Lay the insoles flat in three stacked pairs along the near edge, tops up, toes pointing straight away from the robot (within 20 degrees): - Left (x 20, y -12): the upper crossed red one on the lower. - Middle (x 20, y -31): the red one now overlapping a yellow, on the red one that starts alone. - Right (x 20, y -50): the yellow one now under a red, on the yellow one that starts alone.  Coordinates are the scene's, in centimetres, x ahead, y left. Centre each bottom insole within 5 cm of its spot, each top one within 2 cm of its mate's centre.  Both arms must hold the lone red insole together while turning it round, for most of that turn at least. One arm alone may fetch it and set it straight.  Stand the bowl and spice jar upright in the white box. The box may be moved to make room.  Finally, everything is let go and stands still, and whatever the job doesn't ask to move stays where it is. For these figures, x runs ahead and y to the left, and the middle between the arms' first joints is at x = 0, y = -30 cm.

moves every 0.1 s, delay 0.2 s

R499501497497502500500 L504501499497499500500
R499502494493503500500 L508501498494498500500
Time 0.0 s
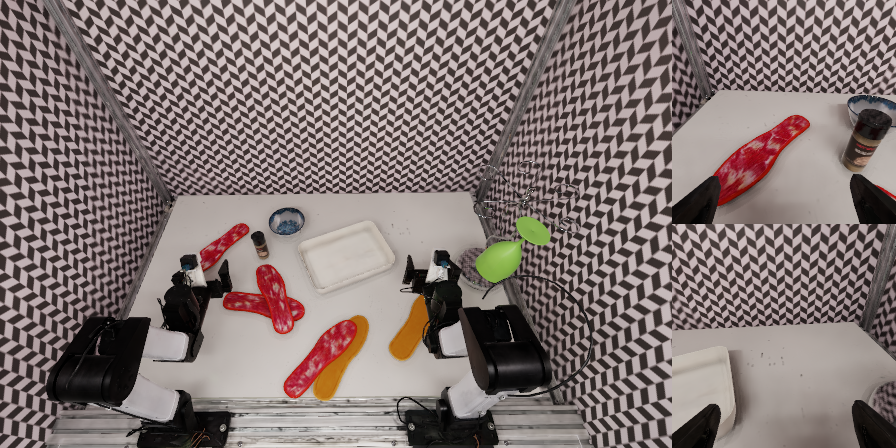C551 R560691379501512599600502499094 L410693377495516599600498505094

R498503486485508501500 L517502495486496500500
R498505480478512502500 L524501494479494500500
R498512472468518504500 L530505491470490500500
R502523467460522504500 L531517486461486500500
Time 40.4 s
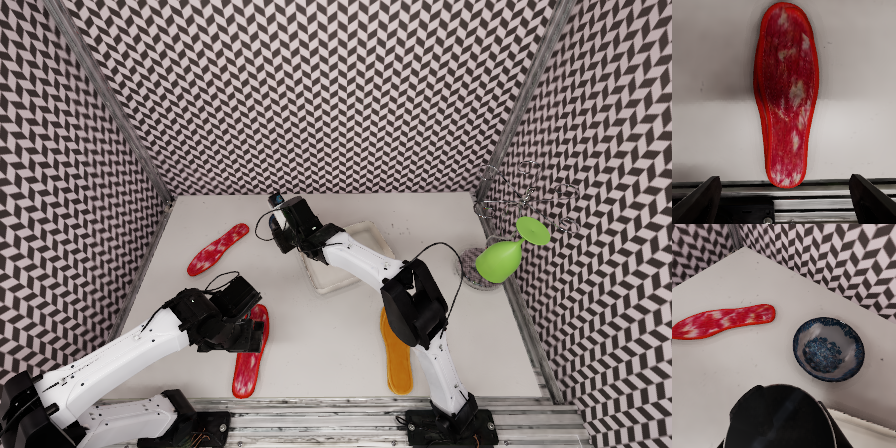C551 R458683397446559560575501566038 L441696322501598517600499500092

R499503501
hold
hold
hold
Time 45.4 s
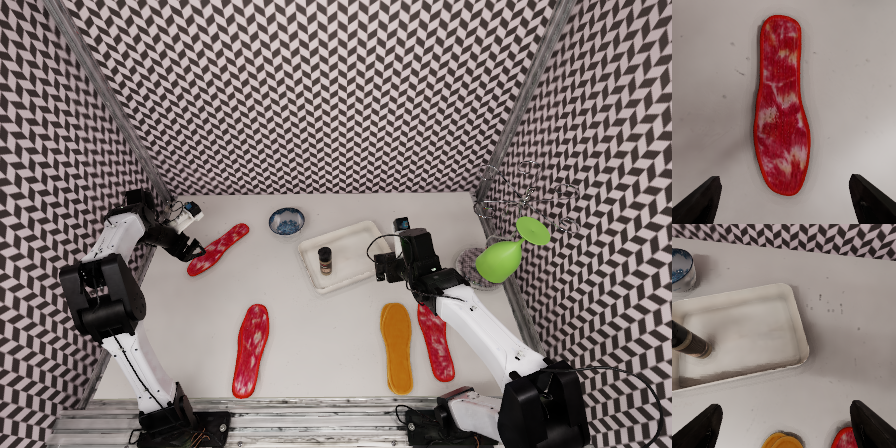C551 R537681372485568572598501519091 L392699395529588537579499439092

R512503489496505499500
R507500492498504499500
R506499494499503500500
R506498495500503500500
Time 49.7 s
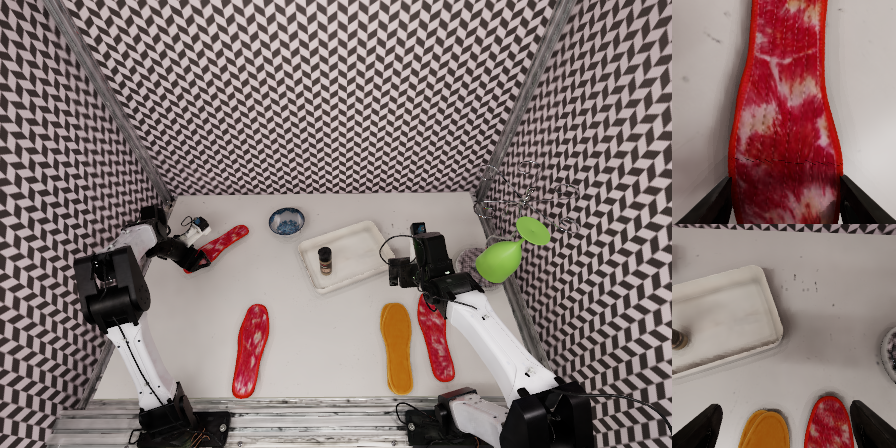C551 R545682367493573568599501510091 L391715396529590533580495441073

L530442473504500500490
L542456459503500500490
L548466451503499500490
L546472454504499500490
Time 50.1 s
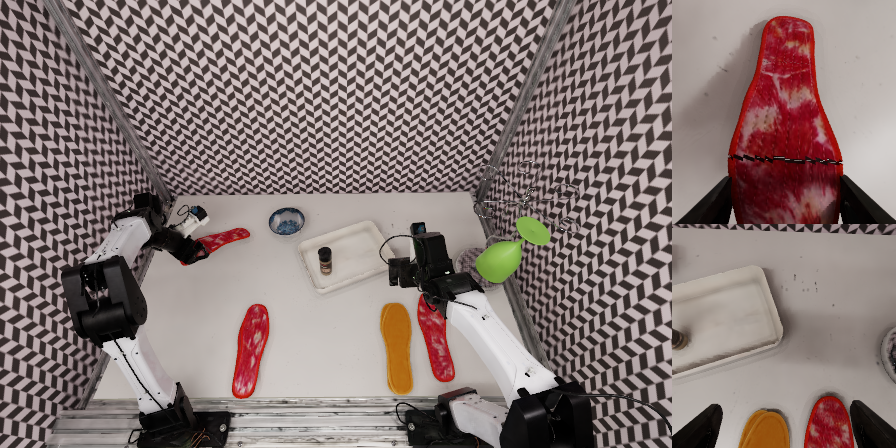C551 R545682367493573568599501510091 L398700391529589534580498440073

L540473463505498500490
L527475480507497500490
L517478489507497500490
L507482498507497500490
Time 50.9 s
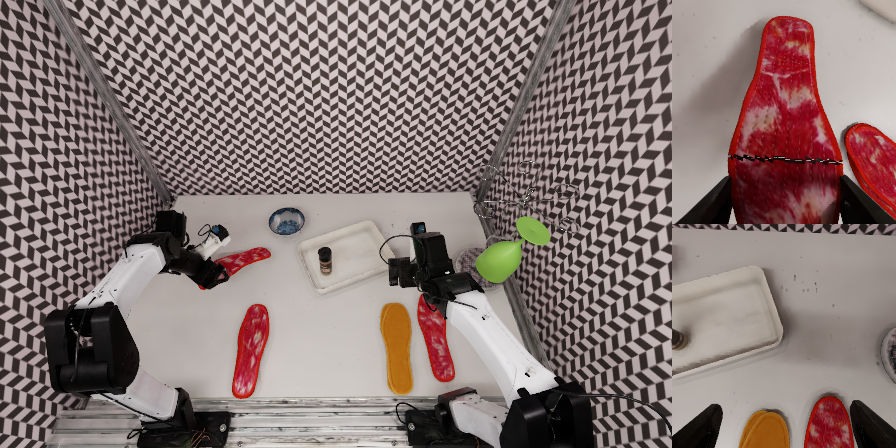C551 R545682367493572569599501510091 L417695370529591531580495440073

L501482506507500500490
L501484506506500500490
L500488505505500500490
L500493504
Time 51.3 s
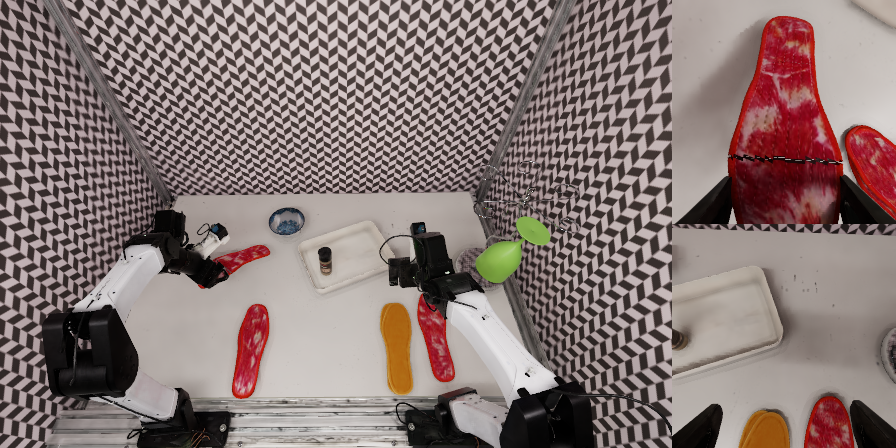C551 R545682367493572569599501510091 L417693370528590534580497440073

L500496504
L500496503
L500497502
L500497502
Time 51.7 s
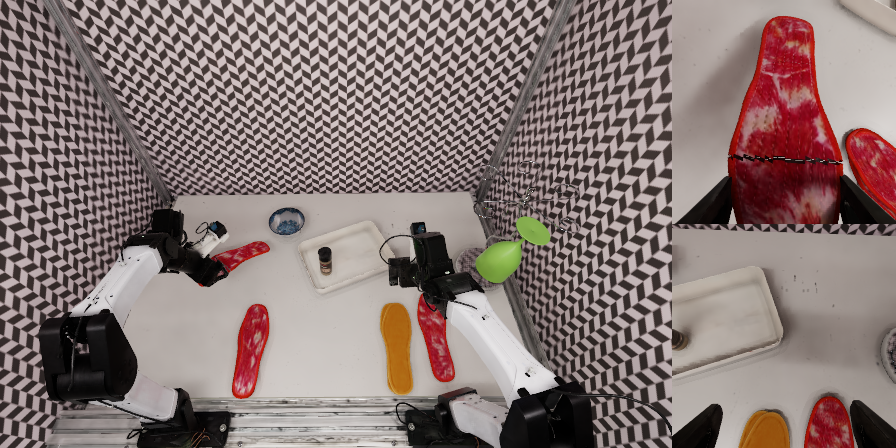C551 R545682368492572569599501510091 L417692371528589536580499440073

L500498501
hold
hold
hold
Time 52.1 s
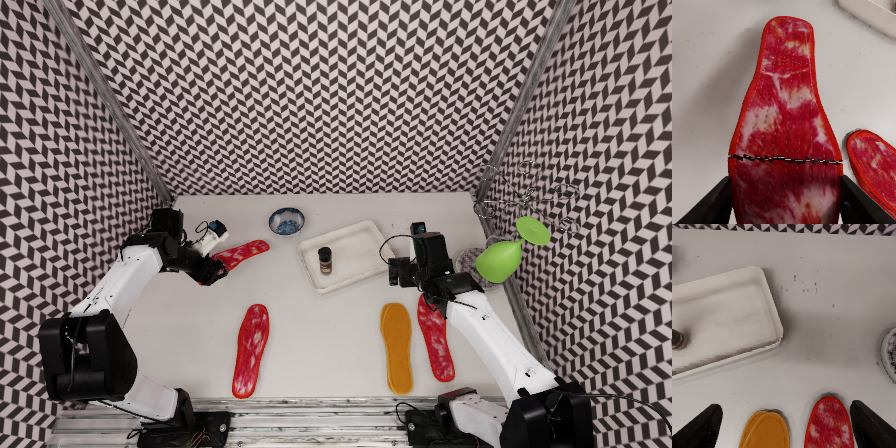C551 R545682368492572569599501510091 L417691372528588537580499440073

hold
R497502499499497500500 L506499494
R495503497499493500500 L511499489
R488507494498483499500 L524497476
R483511491497475499500 L532500463
R475516486496465498500 L542502449496498501490
R470521482494458497500 L546501444496497501490
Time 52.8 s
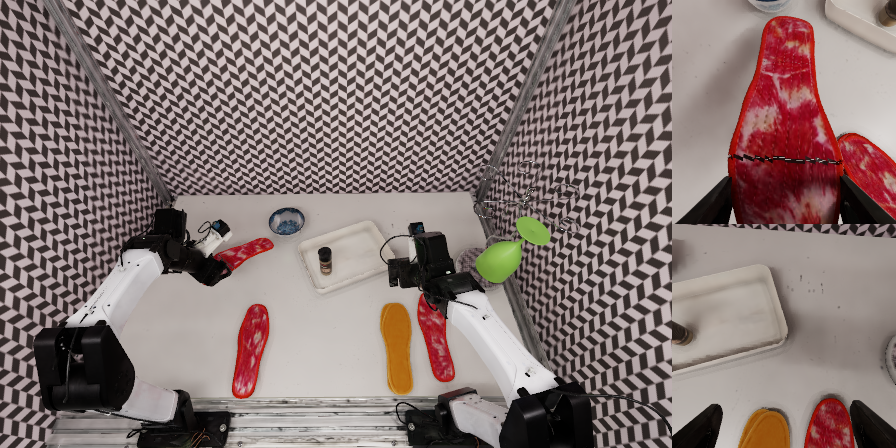C551 R544682367488573568598501517091 L423687369530587539579501439073

R466526478493452496500 L548502440495495501490
R465529475492450496500 L545504440494493502490
R464526473493449496500 L543506440494491503490
R464521473494448496500 L541507442494490504490
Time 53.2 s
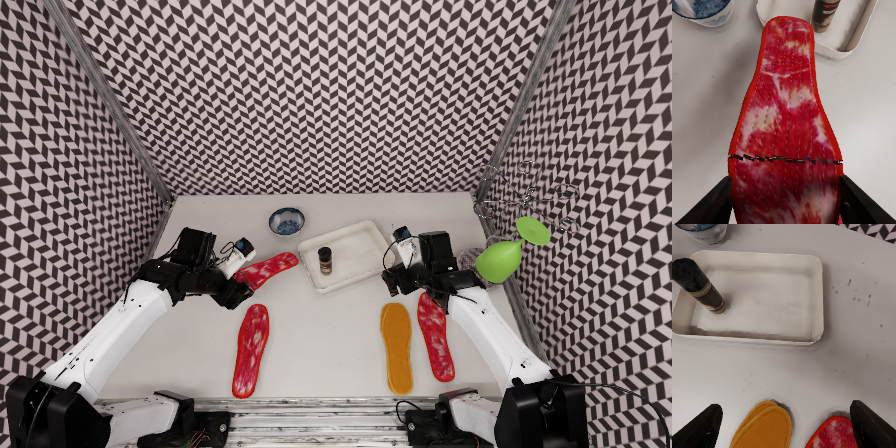C551 R536686365467575557586499551091 L442683351534585539575501434073

R465519472495448496500 L538508444494488504490
R466521469494448496500 L536507447495487505490
R466522466494448496500 L533512454497486505490
R467522463494448496500 L533514460499486505490
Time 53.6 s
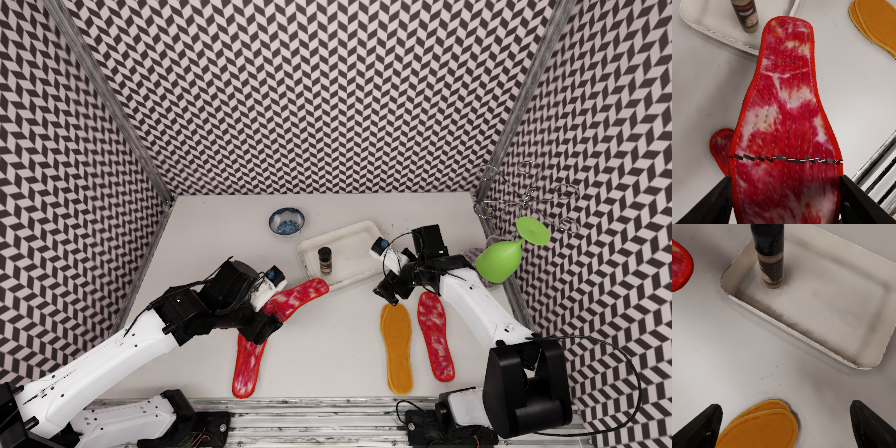C551 R528692362450580534553498585091 L462681330537586534572497430073

R469522462494449496500 L526529473501485505490
R472521461494449495500 L520541482502486504490
R473521461494450495495 L510556494503487502490
R475521460494450494495 L504568500503490502490
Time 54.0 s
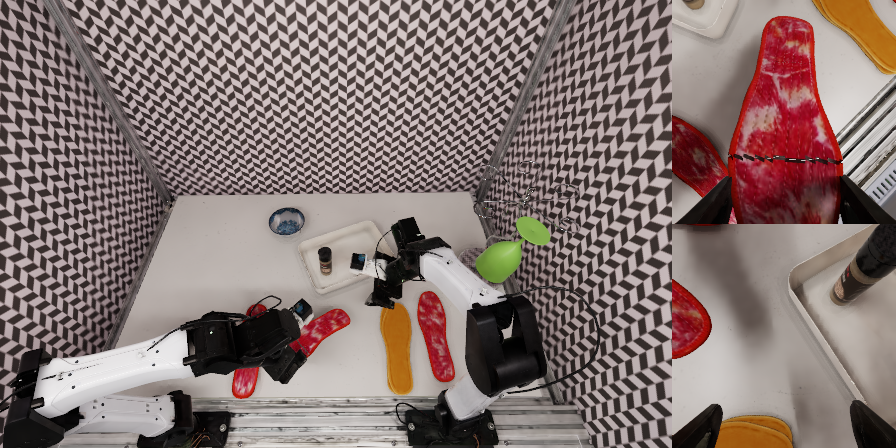C551 R517697358445583507507496600091 L475685313534589531573496432073

R478521460494451494500 L501567505504492502490
R481521459494451493500 L504559507504495500490
R487521462495455492500 L505546508505496498490
R491519464495459492500 L504538508505497498490
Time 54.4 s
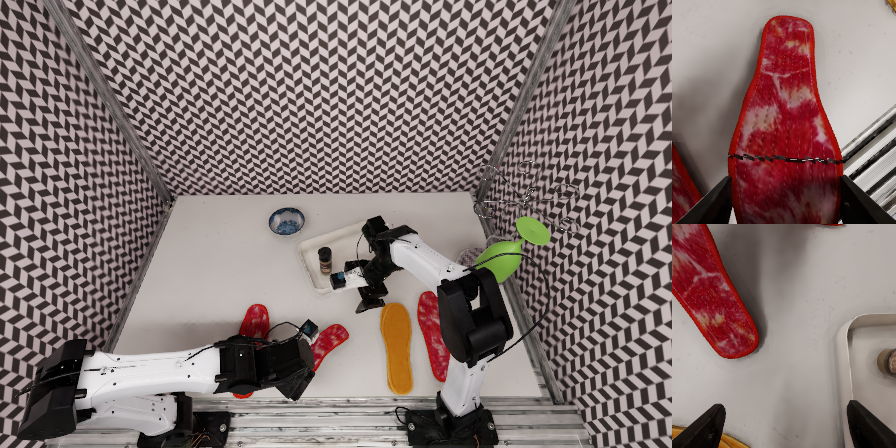C551 R506702353452586484459494591086 L476704310528590532578498438073

R499516467494468492500 L502527508505497499490
R504513471494475492500 L499521507504497501490
R510509475493485493500 L496514506504498502490
R512507478492491493500 L493513505503498503490
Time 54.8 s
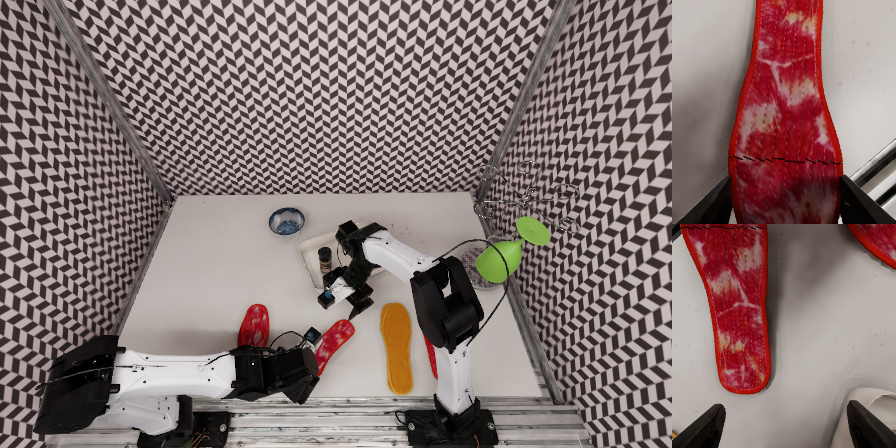C551 R499707349464589472428493569086 L479714311531589533579496438073

R513506479491495494500 L490513504503498504490
R512505480490497494500 L488513504503498505490
R511505480490497494500 L487513504503498506490
R511505480490498494500 L487513504503498506490
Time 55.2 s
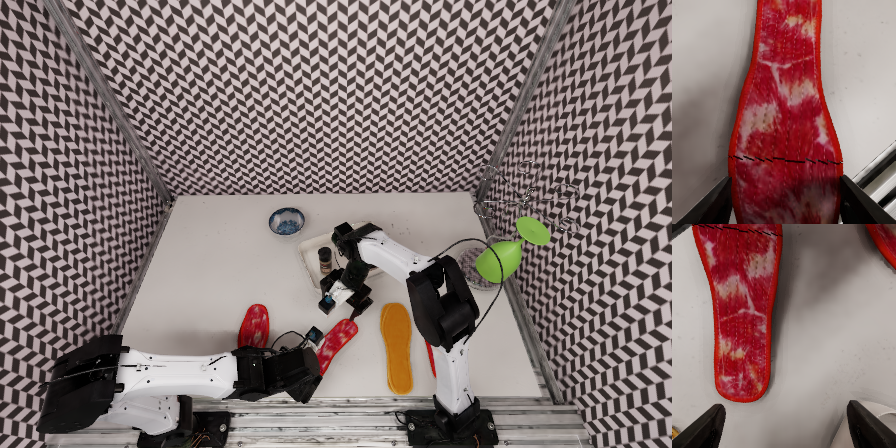C551 R498707348467590470422492562086 L481714311533588534579494439073

R510505482491498494500 L488512503502498506490
R508503485493499496500 L492507502502499504490
R505501489495499497500 L497503502
R503501493497500498500 L498501501
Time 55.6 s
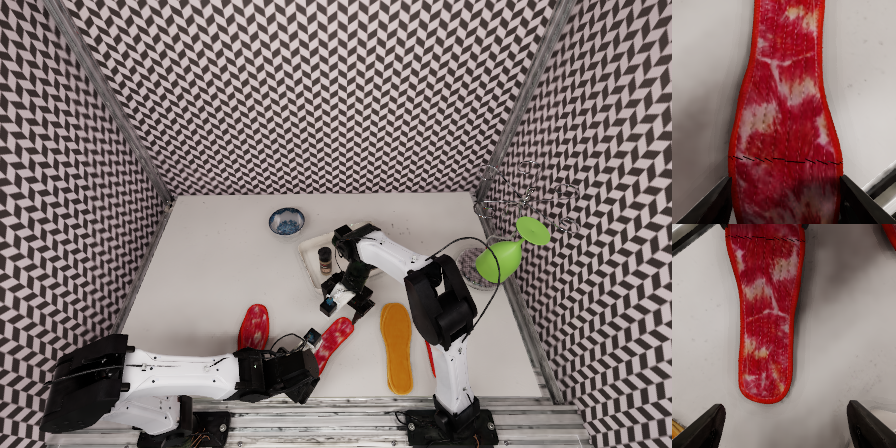C551 R500708345470589465421498561086 L478717312529589536580498439073

R502501495 L499500500
R501502498
R501502499
hold
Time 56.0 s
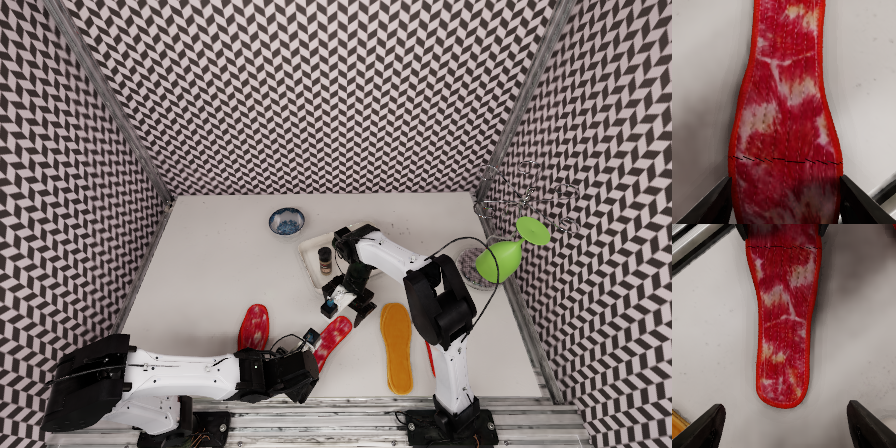C551 R501708343472588462421501561086 L477717312528588537580500440073

hold
hold
hold
hold
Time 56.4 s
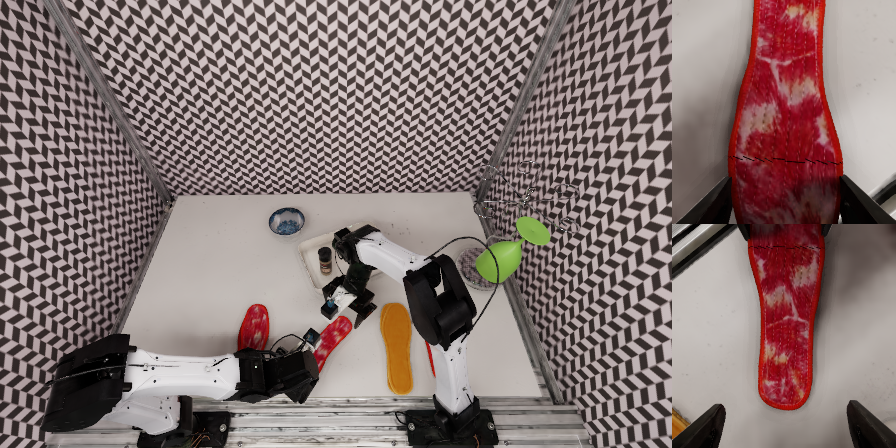C551 R501708343473588462421502561086 L477717312528588537580500440073

R499505501
R499510500
R498521499501502500500
R496530499501504501500
R495532501502504501500
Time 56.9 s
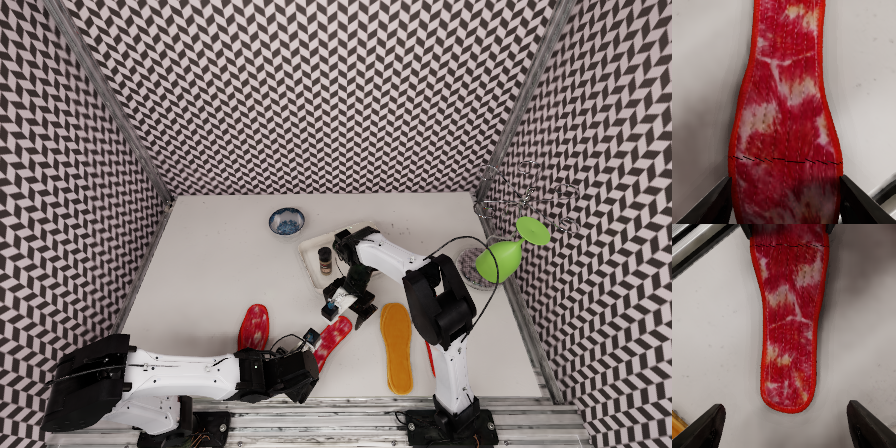C551 R502710342473588461421503561086 L477717312528588537580500440073

R493530505503503502500
R492522509504502503500
R492516509504501503500
R494508507503501503500
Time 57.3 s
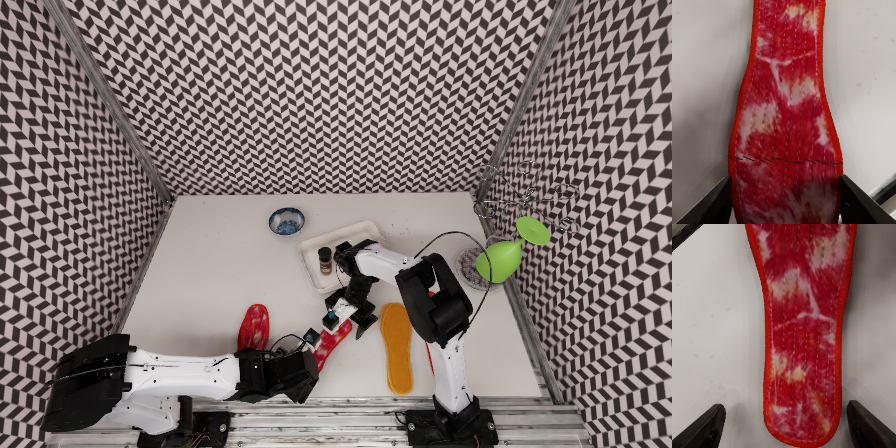C551 R503720339474588460422505563086 L477717312528589537580500440073

R495506506
R496506505
R497506504
R498506504501501500491
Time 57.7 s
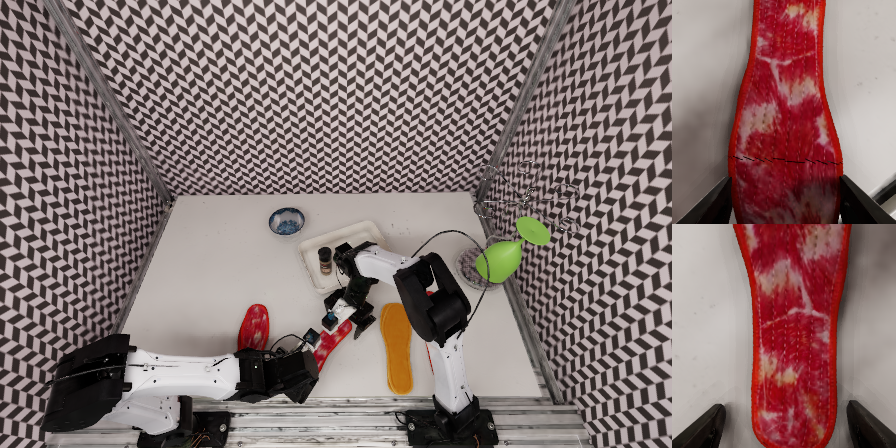C551 R502721340472588462422503563086 L477717312528589537580500440073

R498506504501501500491
R499505503501501500487
R501505501500501499492
R501505501500500499488
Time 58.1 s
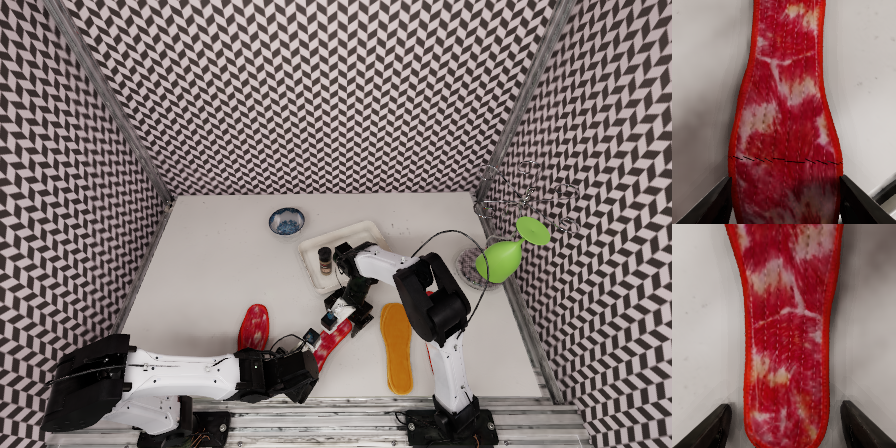C551 R501722341470588463422501563076 L477717312528589537580500440073

R502505501500500499492
R502505501501500498487
R502505501501500498491
R502505501501499498480
